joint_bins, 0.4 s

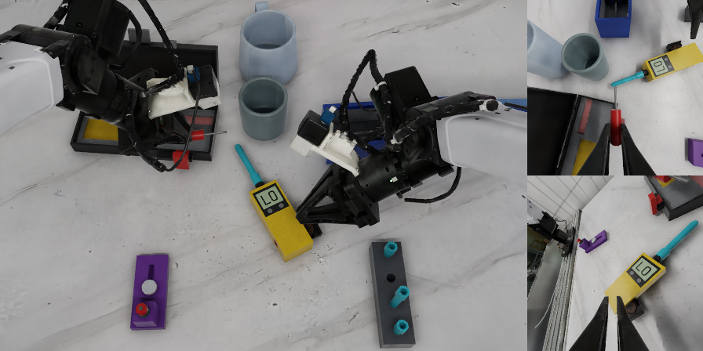R joints 19 113 69 -39 -57 -42, 297 -54 69, -21 81 -54, 83 -14 -54, 10. L joints -15 114 86 -44 28 64, 409 118 90, 15 -53 -83, -99 -15 -8, 13. Camera 10 -4 703, 47 1 -88, 0 -100 -1

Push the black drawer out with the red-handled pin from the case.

128 139 148 98 139 75 50 141 180 206 83 134 168 20
